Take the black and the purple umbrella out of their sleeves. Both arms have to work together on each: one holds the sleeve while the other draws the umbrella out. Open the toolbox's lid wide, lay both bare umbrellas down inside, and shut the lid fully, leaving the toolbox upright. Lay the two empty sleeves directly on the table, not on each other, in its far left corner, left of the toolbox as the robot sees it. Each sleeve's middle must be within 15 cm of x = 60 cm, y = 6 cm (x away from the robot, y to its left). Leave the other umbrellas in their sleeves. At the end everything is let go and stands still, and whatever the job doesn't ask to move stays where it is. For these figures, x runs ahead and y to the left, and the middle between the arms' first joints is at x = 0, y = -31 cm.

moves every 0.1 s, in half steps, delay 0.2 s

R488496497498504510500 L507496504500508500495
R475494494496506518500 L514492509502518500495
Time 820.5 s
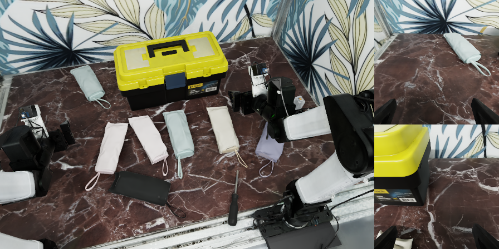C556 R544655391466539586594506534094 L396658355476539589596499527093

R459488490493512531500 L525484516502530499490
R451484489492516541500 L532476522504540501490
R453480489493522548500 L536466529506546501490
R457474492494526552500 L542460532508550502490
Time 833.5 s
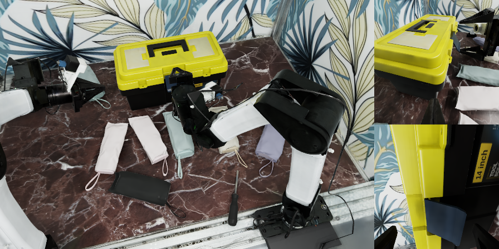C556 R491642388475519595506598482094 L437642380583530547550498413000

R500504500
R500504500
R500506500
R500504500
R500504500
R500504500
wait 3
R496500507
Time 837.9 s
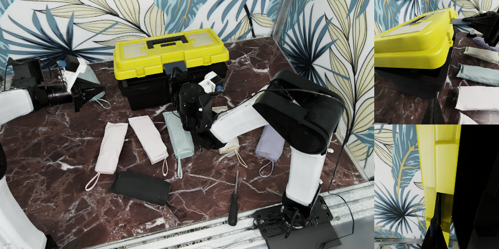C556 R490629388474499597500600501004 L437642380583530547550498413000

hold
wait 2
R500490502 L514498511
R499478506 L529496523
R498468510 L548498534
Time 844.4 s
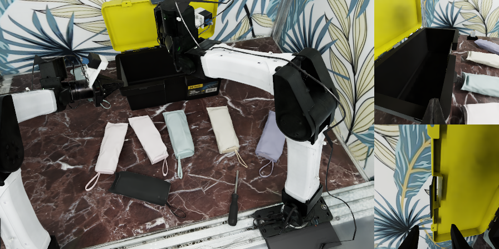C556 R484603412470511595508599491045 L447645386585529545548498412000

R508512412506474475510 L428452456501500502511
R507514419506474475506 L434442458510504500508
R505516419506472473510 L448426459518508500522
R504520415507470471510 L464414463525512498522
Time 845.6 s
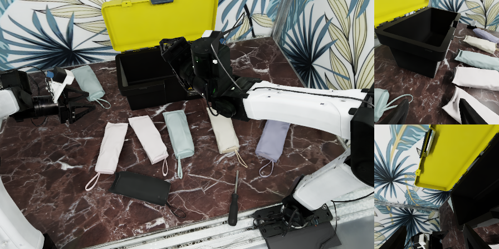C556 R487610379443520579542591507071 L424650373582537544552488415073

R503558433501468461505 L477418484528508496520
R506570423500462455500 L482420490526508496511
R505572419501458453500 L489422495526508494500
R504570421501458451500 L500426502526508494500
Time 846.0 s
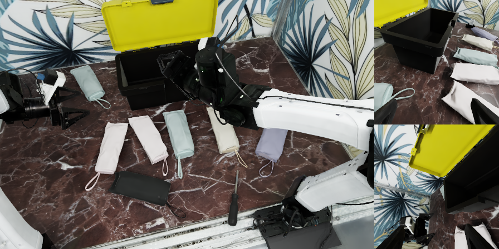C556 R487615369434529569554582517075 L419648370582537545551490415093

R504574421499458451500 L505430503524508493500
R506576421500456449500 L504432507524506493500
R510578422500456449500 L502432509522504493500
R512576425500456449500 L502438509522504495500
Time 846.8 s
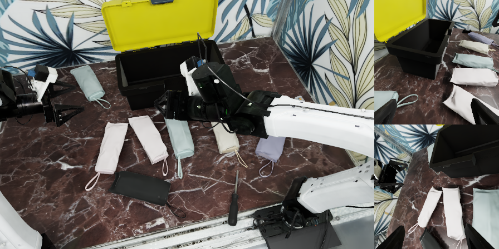C556 R486630350429556544571556543075 L420641371584530545548496412093

R512546433504456456500
R514554431503458453500 L498512500
R514560431501458451500 L498512500
R516562432501458451500 L498512500
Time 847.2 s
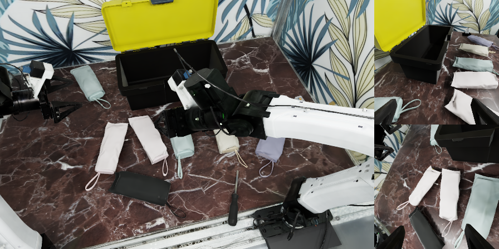C556 R486634341433567531569541560075 L420638371584529546548500412093

R517562434501458451500 L500512498
R522560433501460451500 L500512498
R522558433501460451500 L500510498
R524558434501460451500 L500508500
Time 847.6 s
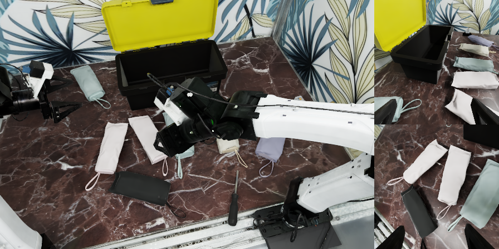C556 R485641331442579519561527574075 L420638370584529546548499412093

R525558436503460451500 L500506500
R529558437506462450500 L500506500
R531556439506462450500 L500506500
R532542458505474460500 L500506500
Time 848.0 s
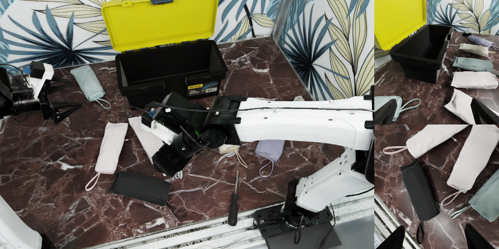C556 R484649319457590508546514588075 L420638370584529546548498413093

R532538467504478464500 L500506502
R534534471505482468500 L500504502
R528534470505480468500 L500504502
R527534471505482470500
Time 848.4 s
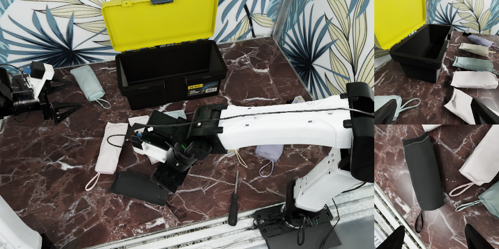C556 R485654313468595505536507593075 L420639370584529546549498413093

R528526484504490474500
R528522486503492478500
R527518488503492480500
R526520486503492478500
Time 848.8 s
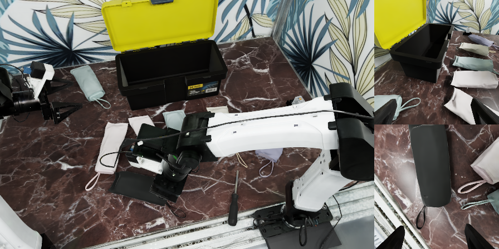C556 R486656310474596504530504595075 L420639370584530546549498413093

R526522486503490478500
R526522484503490478500
R527520488503492478500
R527516492502496482500
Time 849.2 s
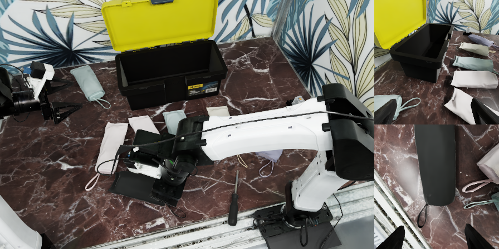C556 R486658307478597503526503597075 L420639370584530546549498413093

R525512498502498484500
R527512500504498484500
R527512500503498486500
R525510500503500486500
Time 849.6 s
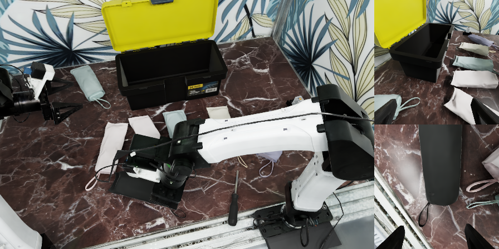C556 R486658306479598503524502597075 L420639370584530546549498413093

R521510499501500488500
R516508500500500490500
R510504500
hold
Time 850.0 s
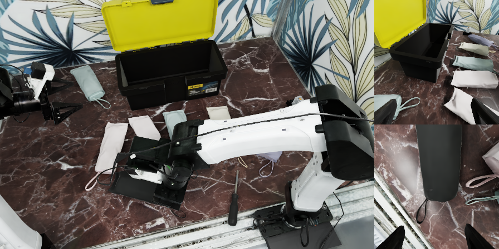C556 R489660306485599504524500597075 L420639370584530546549498413093

hold
hold
hold
R488514509
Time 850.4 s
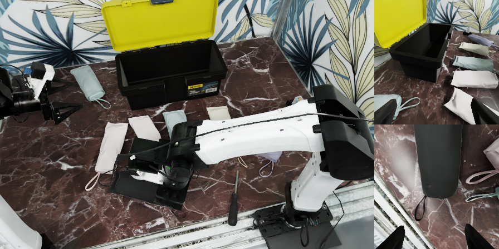C556 R489660306486599504524499597075 L420639370584530546549498413093

R477528517500496502500
R470548524500496502496
R465556527
R468544521499496506500
R474540513499496506500
R482536506499498506500
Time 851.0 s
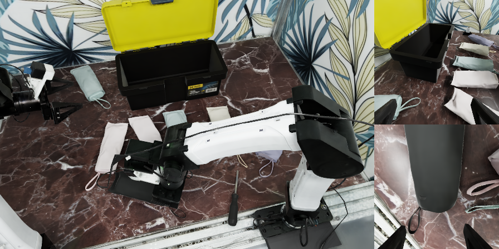C556 R486667310488599504522499598072 L420639371584530546549498413093

R487540501
R496536501
R500536500
R502534500
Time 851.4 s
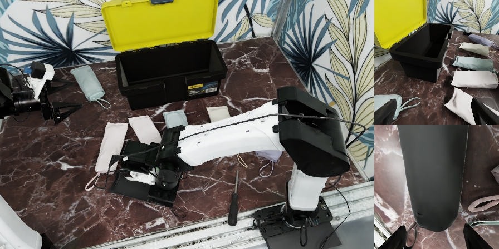C556 R483671310485599505521499598072 L420639371584530546549498413093

R504534501
R504536499
R504534499
R504532501
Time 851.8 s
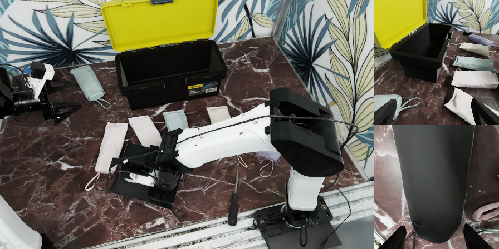C556 R482674310485599505521499598072 L420639371584530546549498413093

R506526499
R508520500
R510518500
R510518500
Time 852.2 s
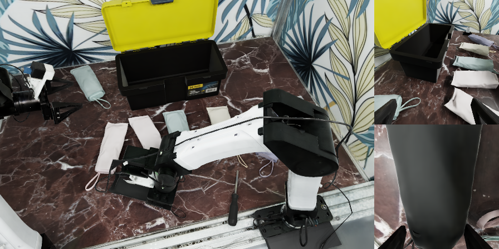C556 R481676310484599505521499598072 L420639371584530546549498413093

R511518498
R508514500
R504508499
hold
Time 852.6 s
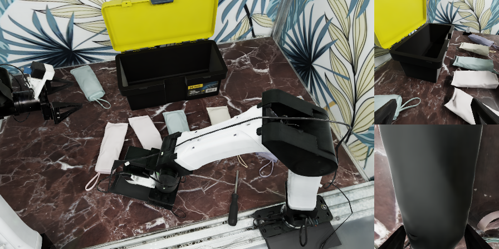C556 R483677311485599505521498598072 L420639371584530546549498413093

hold
hold
hold
hold
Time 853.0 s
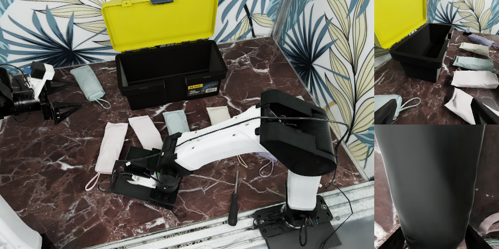C556 R483678311485599504521499598072 L420639371584530546549498413093

hold
R502500500500500500460
R502500500500500500460
R500498500500500500460
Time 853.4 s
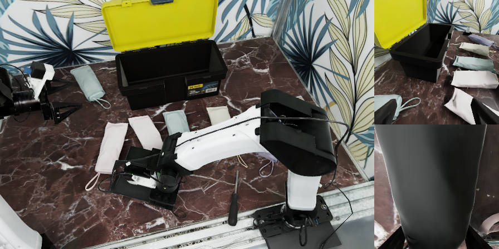C556 R483678311485599504521499598054 L420639371584530546549498413093

R500498500500500500460
R500498500500500500460
R500498500500500500460
R500478500
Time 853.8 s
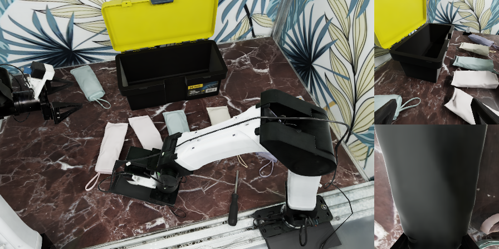C556 R483678311485599504521499598052 L420639371584530546549498413093

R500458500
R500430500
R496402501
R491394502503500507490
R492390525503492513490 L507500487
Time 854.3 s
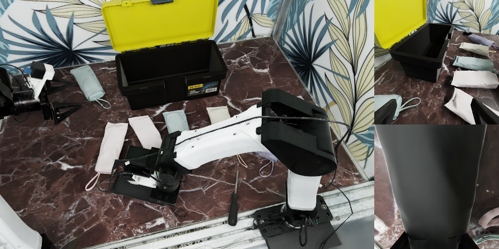C556 R485673310490599503521499598052 L420639371584530546549498413093

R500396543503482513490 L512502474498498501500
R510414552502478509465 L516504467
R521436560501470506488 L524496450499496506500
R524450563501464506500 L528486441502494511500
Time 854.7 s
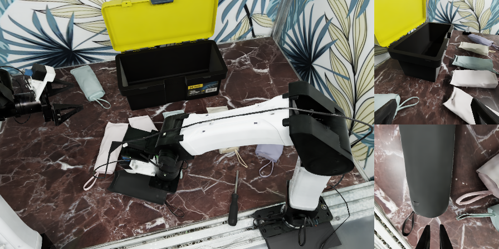C556 R484661316485599504518499598002 L421642368584530545549494413093

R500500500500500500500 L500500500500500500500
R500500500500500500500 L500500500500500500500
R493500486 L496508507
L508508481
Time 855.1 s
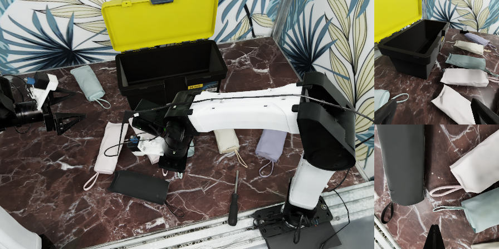C556 R487660322485599502511500599000 L422641366583531546550496414093

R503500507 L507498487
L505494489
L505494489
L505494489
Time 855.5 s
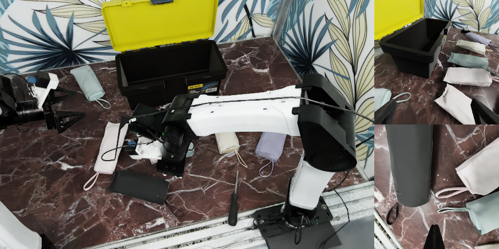C556 R487660322485599502512500599000 L422643365583532546550493414093

L506494491
L504490493
L503488497
L500490498
hold
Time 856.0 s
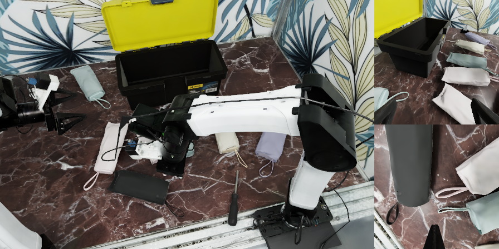C556 R487660322485599502512500599000 L423642364583532546550493414093

hold
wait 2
R496498489500502500519
R495498478500506500519
R495498470500508500533
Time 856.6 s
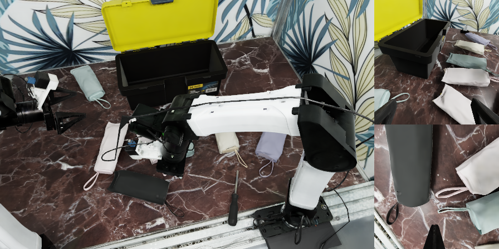C556 R487660322485599502512500599012 L423642364583532546550494414093

R494496464502510500520
R495496476502510500511
R494492480502512500520
R495490485503512503519
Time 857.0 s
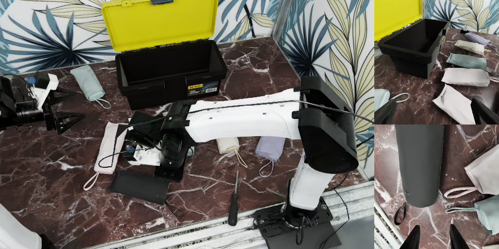C556 R486661316486599501514501599038 L423642364583531546550494414093

R494490482503510503510
R495490486503508503500
R496488491503508503520
R496488491503508503520
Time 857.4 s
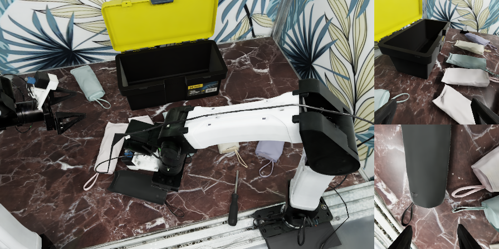C556 R486661314486599502517501599057 L423642364583531546550494414093

R495488486503508503511
R495488485503508503500
R496488491501506502500
R497488497501506502500
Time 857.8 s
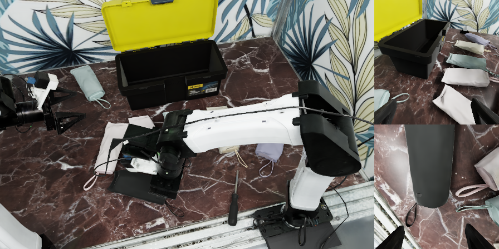C556 R485661312487599502520500598076 L423642364583531546550494414093

R498488500
R498488500
R498488501
R498488501
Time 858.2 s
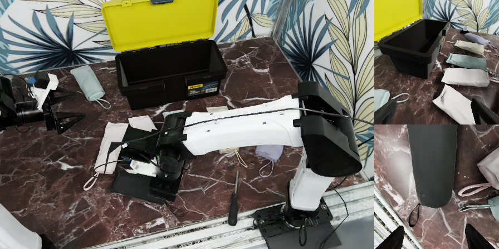C556 R485661311487599502521500598076 L423642364583531546550494414093

R498488501
R498488500
R498488500
R498490501
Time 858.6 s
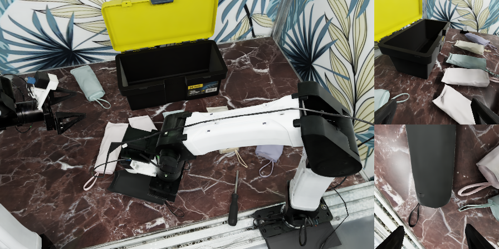C556 R485660311487599503522500598076 L423642364583531546550494414093

R496492501
R496494501
R496498501
hold
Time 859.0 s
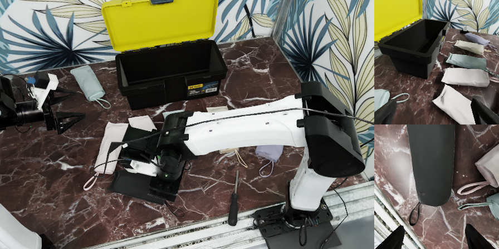C556 R485659311486599504522500597076 L423642364583531546550494414093

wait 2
R496518501
R491534502
R487556503500498500494
R489576502500498498494
R496580501
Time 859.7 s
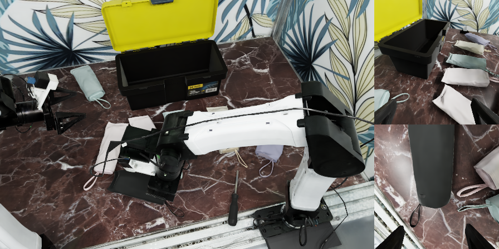C556 R483660311483598504522500597073 L423642364583531546550494414093

R496576501
R493564503
R496558501
R500556500
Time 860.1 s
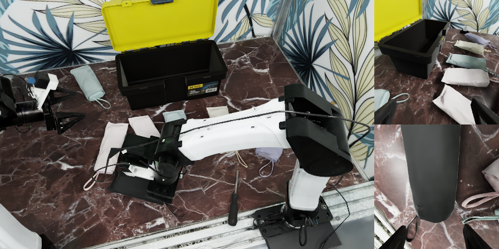C556 R482667312484599504522500598071 L423642364583531546550494414093

R504552501
R504550501
R506550499499498494500
R508550500499498494500
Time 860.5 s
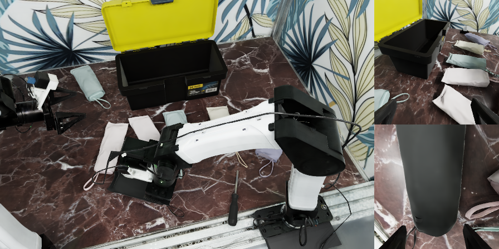C556 R480671312483598504522500598071 L423642364583531546550494414093

R510552500499498494500
R512546501499498494500
R512540501499498494500
R512534501499498494500
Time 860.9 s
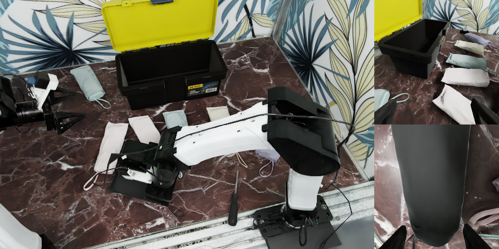C556 R480673312482598504522500598071 L423642364583531546550494414093

R513534499498498491500
R513530499498498491500
R509518498
R504506499
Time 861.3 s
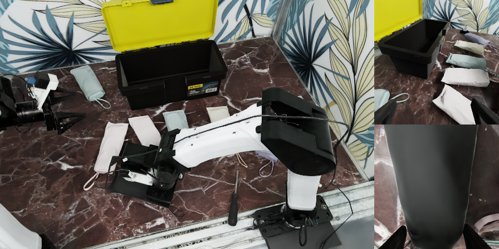C556 R481677312485599504522499598071 L423642364583531546550494414093

hold
hold
hold
hold
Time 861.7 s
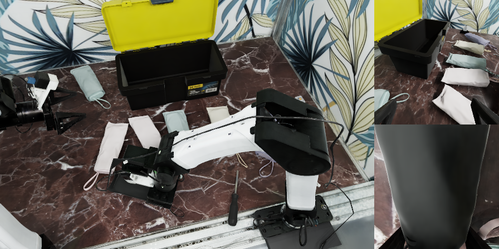C556 R481678311486599504521499598071 L423642364583531546550494414093

R500498498500500500460
R500498498500500500460
R500498498500500500460
R500498500500502500460
R500498500500502500460
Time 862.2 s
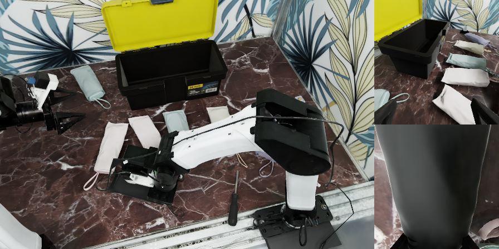C556 R481678311486599504521499598052 L423642364583531546550494414093

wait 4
R500478500
R500460500
R500430502
R495402503
R491396504501500506490
